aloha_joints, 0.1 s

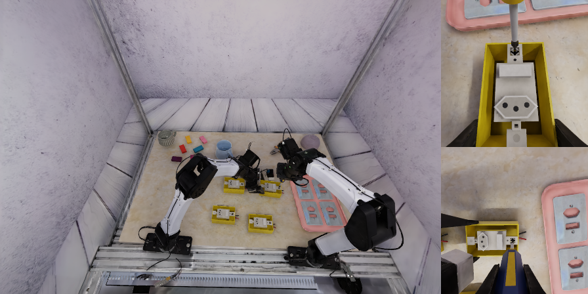R joints 26 84 70 -60 8 27, 296 -193 157, 33 -2 -94, -6 -100 0, 23. L joints -44 125 83 -15 34 40, 301 -111 42, -6 -70 -71, -100 8 1, 67. Camera -186 57 890, 65 6 -76, 9 -100 0
[-0.762, 2.189, 1.446, -0.269, 0.591, 0.690, 0.75, 0.461, 1.473, 1.217, -1.043, 0.140, 0.471, 0.25]

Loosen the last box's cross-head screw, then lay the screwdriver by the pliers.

[-0.763, 2.189, 1.446, -0.268, 0.590, 0.689, 0.59, 0.460, 1.471, 1.215, -1.043, 0.140, 0.471, 0.08]
